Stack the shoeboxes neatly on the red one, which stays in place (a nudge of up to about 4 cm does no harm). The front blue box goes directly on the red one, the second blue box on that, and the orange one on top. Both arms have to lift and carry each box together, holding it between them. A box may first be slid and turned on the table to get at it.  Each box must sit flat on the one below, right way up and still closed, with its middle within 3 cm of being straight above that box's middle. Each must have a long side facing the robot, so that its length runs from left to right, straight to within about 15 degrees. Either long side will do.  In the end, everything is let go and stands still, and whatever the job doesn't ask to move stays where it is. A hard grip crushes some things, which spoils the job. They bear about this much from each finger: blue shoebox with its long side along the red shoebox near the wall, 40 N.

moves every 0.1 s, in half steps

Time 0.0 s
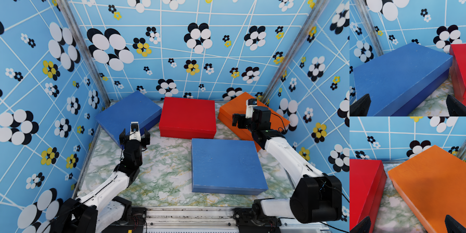C551 R591667386503552585600500496094 L451669367482514597597516516095

R510508474496492508460 L519504492497512500460
R521518447493484516460 L541508484494522499460
R527522429491480520460 L552510478494528499460
R519516420492474525460 L565514475492534499460
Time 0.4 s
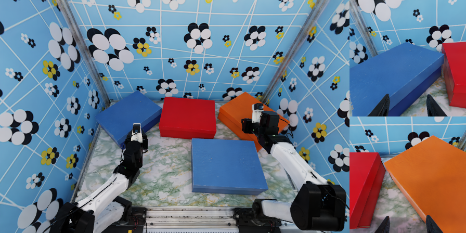C551 R597670379497555583600507498036 L455669365489515598598515508037

R505514418492468528460 L567520474490538500460
R499520420489466527474 L565520475490536500473
R498524416487464529491 L567520474490538500490
R496526413487462529500 L570520471490538500500
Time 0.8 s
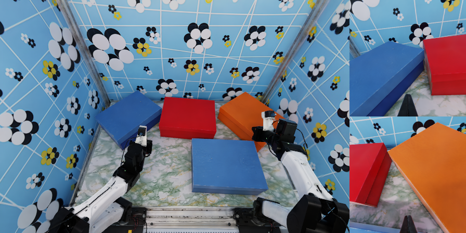C551 R603672368482557580598520507000 L464671362506519598598515491000

R494526414487462529500 L567520471490538500500
R492526411488460530500 L568520470490538500500
R489526408490458532500 L568520470490540500500
R489524411490460532500 L567518471492538499500
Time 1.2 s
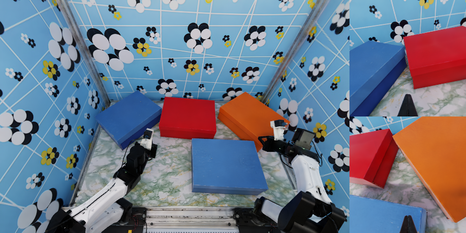C551 R608677356467559574593533516000 L473673358523523594595513473000

R486522411491460533500 L568516470492540499500
R487514412492458535500 L573516466493542501500
R488502422497462531500 L567514468493538501500
R487500418497462531500 L567514468493538501500
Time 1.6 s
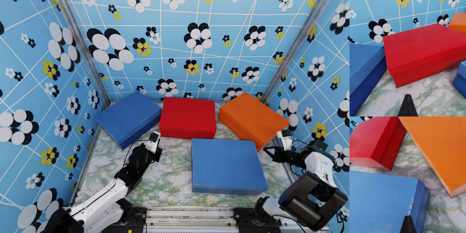C551 R613683344450559564585546524000 L483676354540527588589511456000

R485498412498462533500 L570516469493540501500
R484492417498466533500 L567512471493538501500
R477484441502476527500 L576508466494544499500
R467474465504482517500 L585504464493548498500
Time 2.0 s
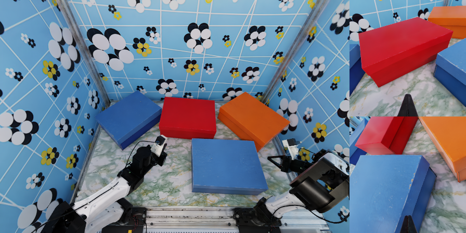C551 R615685335437554556577555533000 L492681350554533577580509441000

R469470481502488512500 L595498461495552497500
R477474488499494511500 L602490460495556494500
R481478492499496511500 L575476472502542493500
R482480491497498513500 L571470476504538492500
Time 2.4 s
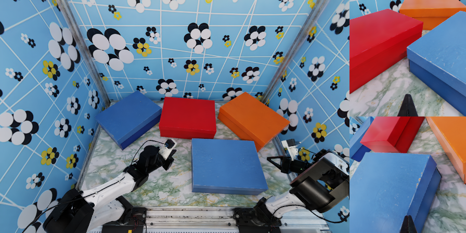C551 R614684334435552555575554537000 L503685344569539561565504424000

R484482493496498511500 L566468477505536491500
R484482493496500511500 L570472479504536489500
R484482493496500511500 L553470485505528491500
R484482493496500511500 L547470488507526489500
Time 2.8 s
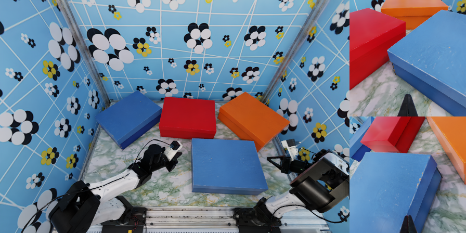C551 R613684334435552555575554538000 L510686341577540550554500416000

R484482493495500512500 L545466489508524491500
R484482493495500512500 L545468489508522491500
R484482493496500511500 L542470489506520492500
R484482493496500511500 L536468491508518491500
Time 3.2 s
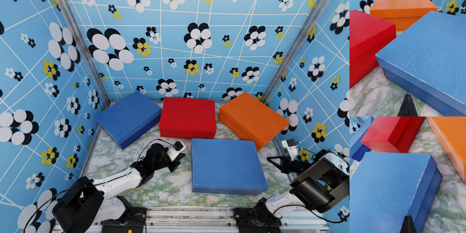C551 R613684334435552555575554538000 L514687339581540543548499412000

R484482493496500511500 L535470492506518492500
R484482493495500512500 L533470493506518492500
R484482493495500512500 L536470494506518492500
R485482494496500511500 L529472494506514492500
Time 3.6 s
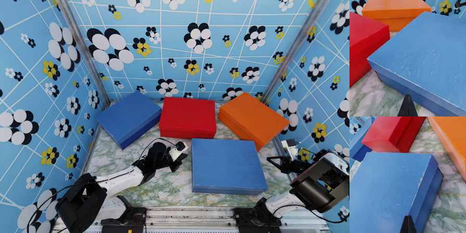C551 R613684333434552555575555537000 L516686339583540539543497410000

R488484495498500510500 L523472497508512494500
R489484496498500510500 L519472498509508492500
R489484496498500510500 L518472500509508492500
R489484496498500510500 L517472502509506492500
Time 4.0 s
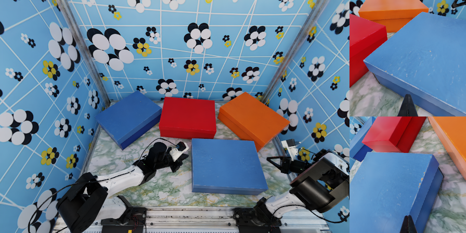C551 R613684333434552554574555538000 L517686338584539537541497409000

R489484496498500510500 L516474500508506494500
R489484496498500510500 L516474500508506494500
R489486496498500510500 L514474501508506494500
R489486496498500510500 L514474501508506494500
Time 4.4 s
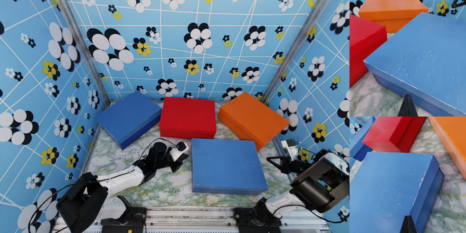C551 R613684333434552554574555538000 L517686338584539537541497409000

R490486498496500508500 L514474501508506494500
R490486498496502508500 L514474501508506494500
R490486498498502510500 L514474501508506494500
R489486496496502511500 L514476501506506495500
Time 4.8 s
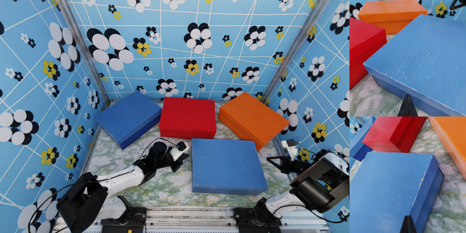C551 R613684333434552554574555538000 L518685338585538537540498409000

R489486496496502511500 L511482501505504496500
R489486496496502511500 L507492499
R489486496496502511500
R489486496496502511500
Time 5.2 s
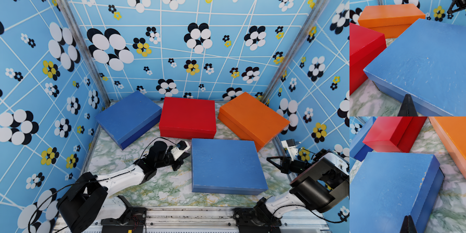C551 R612684333434552554574556538000 L519683338586536536539499408000

R490486498496500508500
R494488499498500507500
R497492503
R497496503
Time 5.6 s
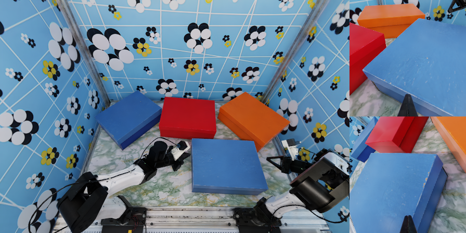C551 R612682333432551553573558537000 L519683338586536536539499408000

hold
hold
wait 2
R498528501501496502500 L500530500
R498558501501490502500 L500558500
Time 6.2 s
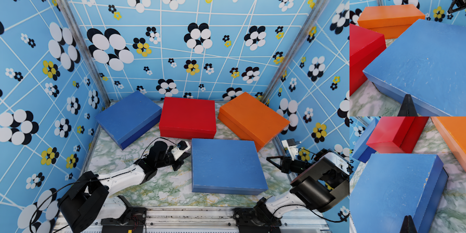C551 R612682333432550553572559537000 L520683339586535536539499408000

R498566501502488499500 L499568498
R498582501502486496500 L494582492
R501588502505484491500 L498576494
R502580499505484491500 L499560496505498496500
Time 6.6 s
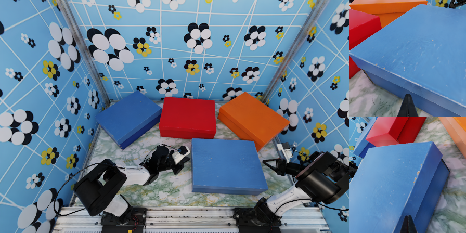C551 R611692333428548550568562539000 L520696339586538535539498408000

R500586497504484489500 L499562496505498496500
R499590496504486489500 L502556499508498494500
R492594494502488490500 L501562502506496495500
R489594493502490490500 L502564499505496496500
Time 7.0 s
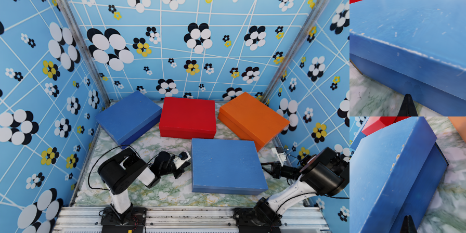C551 R610705333425546547565563543000 L521711338586539533537497407000

R492566494503492487500 L500530500508496494500
R489550496503494487500 L505510503508496494500
R483540496502496490500 L510502502508494494500
R473530489497496497500 L516500497505498493500
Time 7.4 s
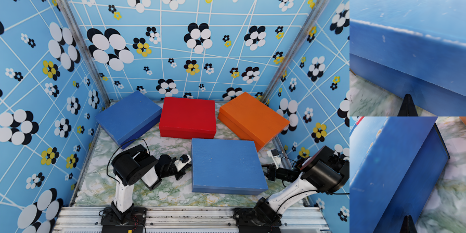C551 R608711333425548546566561545000 L524714337587536534536500407000

R470518486494496502500 L518498493502502493500
R474510487493496504500 L516486497502502493500
R469506484491496508500 L521482494502504490500
R464502481488496510500 L524478491502506490500
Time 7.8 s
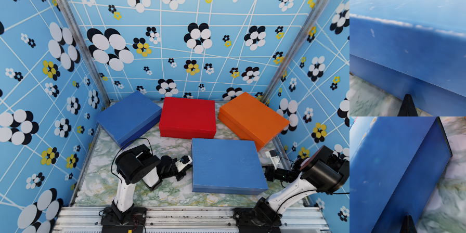C551 R608713333425548546566560545000 L524714337587535534536501407000

R458500477487496513500 L527474488504508489500
R454498476486494514500 L530470486503510487500
R449496472486492517500 L536466484504514486500
R446494472484492518500 L537464482506514485500
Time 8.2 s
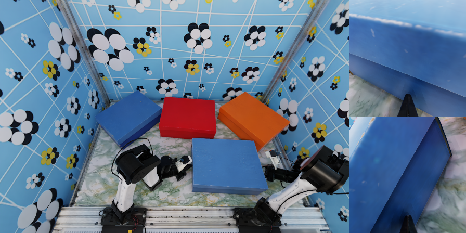C551 R608713334426548546566560545000 L524714337587535535537501407000

R449494472484492518500 L536464481506514485500
R449494472484492518500 L536464481506516485500
R449494472483492517500 L536464481506516485500
R449494472484492518500 L536464481506516485500
R450494474484492518500 L536464481506516485500
R449494472484492518500 L536464481506516485500
R449494472484492518500 L536464481506516485500
R449494472484492518500 L536464481506516485500
R446468475484492521500 L530452480501514489500
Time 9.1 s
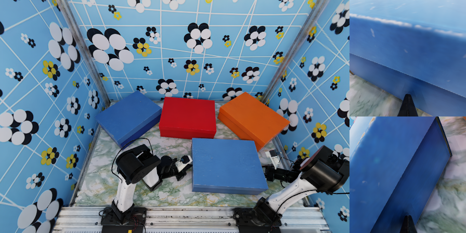C551 R608713334426548546566560545000 L524714337587535535537501407000

R440442477482492525500 L522438479499512493500
R435424478485492525500 L518416480498512491500
R434410479483496527500 L516394482503514487500
R430410477483498530500 L512394483503516485500
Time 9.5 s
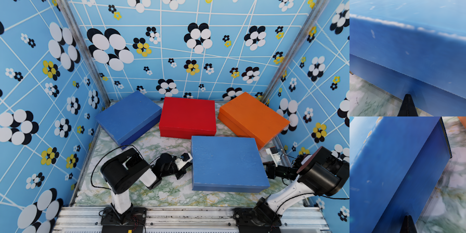C551 R607706335426549546567557548000 L523707337586537536538500408000

R425414478481500531500 L506402485503516487500
R424418480480500529500 L503410485501518489500
R428420481482500528500 L504412483501522489500
R429420483483500527500 L506410482503524487500
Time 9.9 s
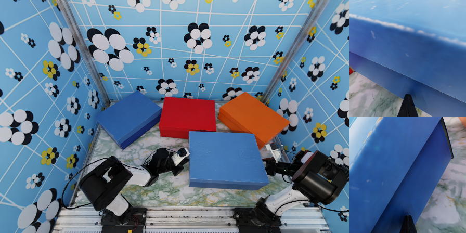C551 R602697335426549546567557548000 L519699339584538538541499409000

R430422485483502527500 L506408479504524486500
R430422487485502525500 L504406476504526486500
R431420489487502526500 L504404473504528486500
R433418490489502524500 L504400476503528485500
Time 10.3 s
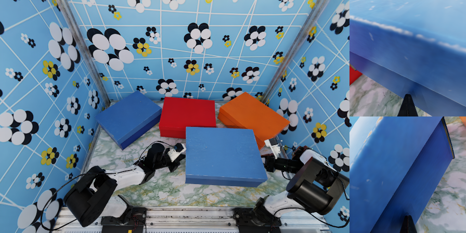C551 R598688336426549546567557548000 L514691341584539538541499409000

R433418490490502526500 L504400473503528485500
R432416493492502525500 L501400473503530485500
R432416496492502525500 L499400470503530485500
R430412500495500525500 L499398470503532485500
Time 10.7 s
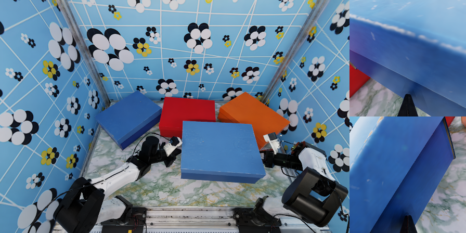C551 R593679338426549546567557548000 L509682344584539538542498409000

R430410503496500524500 L499398470501532486500
R429408504496498524500 L498388478509530485500
R427404506497498525500 L499380486514528483500
R440426500497496525500 L510400474514530483500
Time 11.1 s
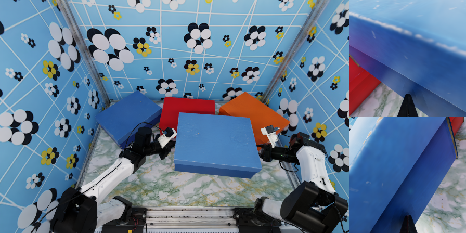C551 R587670340426549545567557547000 L504673348583539540544499410000

R455446496499498524500 L524426460512534483500
R465464495501498523500 L534450447507536484500
R467466494502496522500 L535460445503536485500
R467466494506494521500 L535458448504534483500
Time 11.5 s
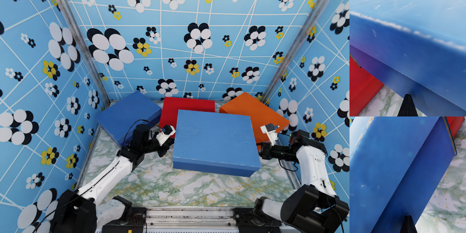C551 R585667340426549545567561543000 L503669349583538541544501410000

R465466492508492519500 L535456451506534485500
R465466492510492518500 L535454451507534484500
R465466492510492518500 L535454451507532484500
R465466492510492518500 L536452452506532482500
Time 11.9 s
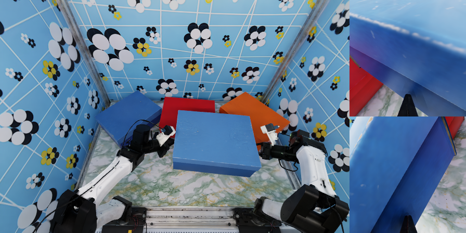C551 R585667340426549545567561542000 L503670349583539540543501410000

R465466492510492518500 L534452454506532482500
R465466492510492518500 L534452454506532482500
R465466492510492518500 L534452454506532482500
R463466515517490514500 L533450468510532481500
R459464536526488510500 L530448480512534480500
R455464550529486510500 L528448493513534481500
R454464551526486513500 L527446501515534480500
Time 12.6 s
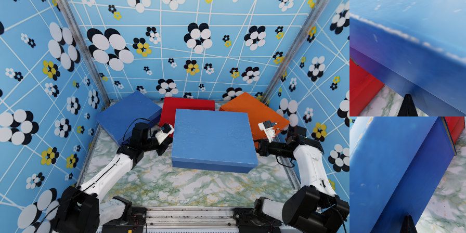C551 R584666345426548547567557547000 L501671353582540541544500410000

R452468555521486514500 L528444506516536479500
R449472557519486513500 L529442507516536479500
R445472563517484512500 L529444513516538479500
R445470566519484510500 L529444513518538480500
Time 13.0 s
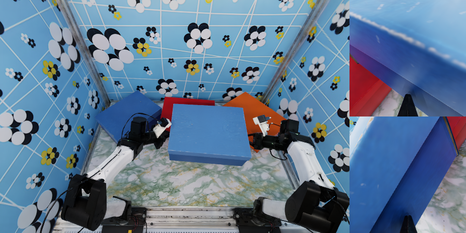C551 R581667353425546547566557550000 L498671361582539542546501411000

R441468574520484509500 L528446518518540478500
R438464582522484508500 L529446523516540479500
R434462587522484508500 L529450526516540479500
R431460590522484508500 L530452527512542480500
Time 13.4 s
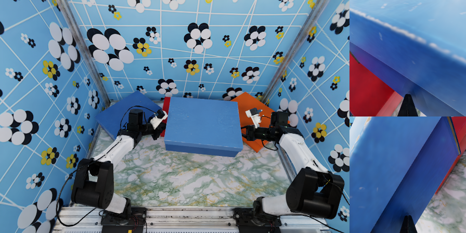C551 R576669366424547545565556551000 L493671375582538544546504411000

R434460577522484511500 L534454513512542480500
R431460577520484509500 L536458512508542481500
R425458579519482510500 L537466511503540482500
R422454582520482509500 L535470515499540483500
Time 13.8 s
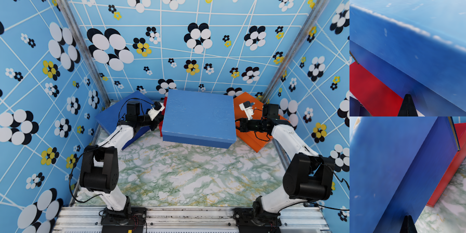C551 R572670378424548545565557549000 L489669388582535545545507411000

R417454581522480511500 L535476518496538483500
R412452579522480511500 L535480518496538483500
R416450577522480511500 L540482511493538482500
R414450578524480511500 L541484513495536484500
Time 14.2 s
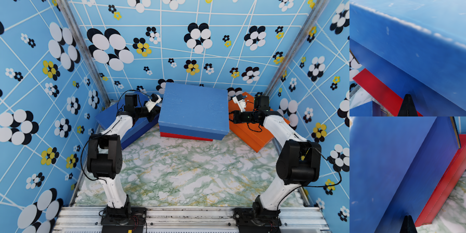C551 R568672391424549543565558548000 L485669401582534545545509411000

R414450578526480510500 L544486516495536484500
R416450568527478511500 L546486506497534484500
R420464566529478510500 L550502508497534484500
R423478563529480510500 L555518507497534484500
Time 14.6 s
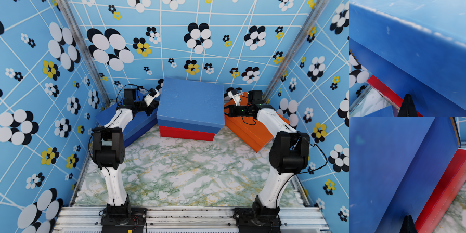C551 R565674402424549543565559549000 L482670412582533546545511411000

R428494557529480510500 L562534503497534484500
R428502548530480509500 L563544492497532484500
R430484531532480510500 L567524474499532486500
R430476521533480509500 L566514464501532486500
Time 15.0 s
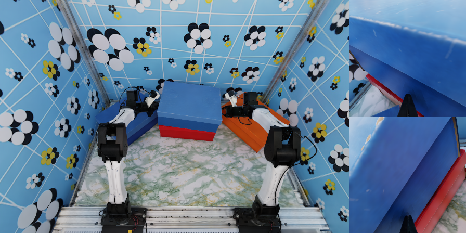C551 R564682408424549543565559548000 L482679418583534545545509411000

R429474514534480511500 L570508459503532485500
R430478509533478509500 L568512457503532485500
R429490501526478510500 L569524451496532485500
R428492497523478509500 L569532446491532486500
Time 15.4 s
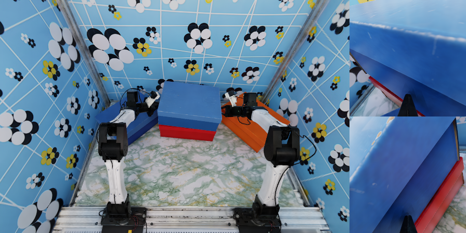C551 R564683410424547545565557550000 L482680420583532546545513411000

R428498494520478509500 L570530443489532486500
R428504491515478509500 L570526443490532485500
R430508487512478508500 L571522445490532485500
R429514486509478508500 L571522445490532485500
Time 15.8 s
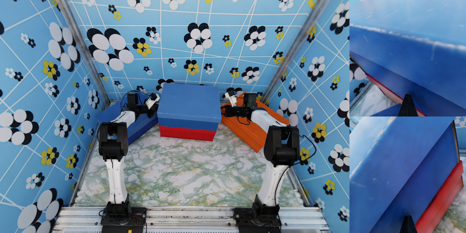C551 R564683411424545546565555552000 L481683419583532546545513411000

R430520485509478508500 L572524443489532486500
R429520483508478509500 L571524442486532486500
R431518482506478508500 L571524442486532486500
R431518482506478508500 L571524442486532486500
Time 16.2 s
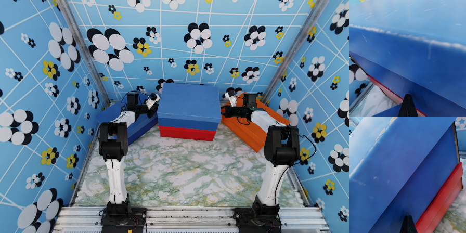C551 R564683411424544547565554554000 L481683420583531547545514412000

R432518480504480507500 L571524442486532486500
R432518480504480507500 L570524440484532487500
R432518480504478507500 L571524439484532487500
R432518480504478507500 L571524439483532486500
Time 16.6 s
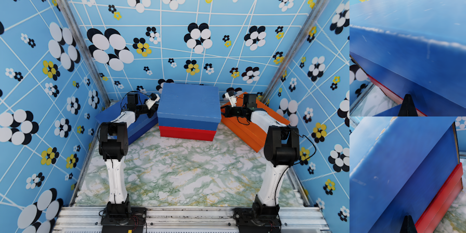C551 R564683411424544547565554554000 L481683420583531547545514412000

R432518480504478507500 L571524439483532486500
R432518480504480507500 L571524439483532486500
R432518480504480507500 L571524439484532487500
R432518480504478507500 L571524439483532486500
R432518480504478507500 L571524439483532486500
R432516480504480507500 L571524439483532486500
R462512482502484506500 L546518452486526489500
R493508485501488504500 L521514462490520490500
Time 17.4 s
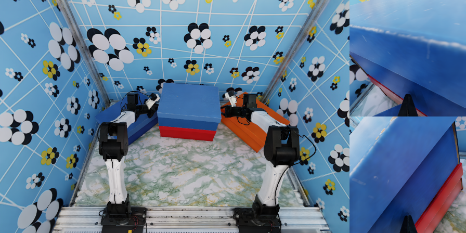C551 R564683411424544547565554554000 L481683420583531547544514412000

R501506486501488504500 L512512467491520492500
R529500484501494502500 L489506480492512494500
R555490491506500498500 L462502498495502497500
R558486499509504495500 L454504504494498499500
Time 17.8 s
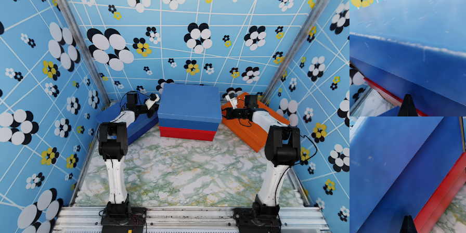C551 R565685407421545542561558554000 L482682418585530543540515410000

R566476482515510487500 L451508516492488499500
R562464465522512479500 L451514525489480499500
R553456454525510477500 L459520526487478500500
R549448449530512470500 L467520535484472500500
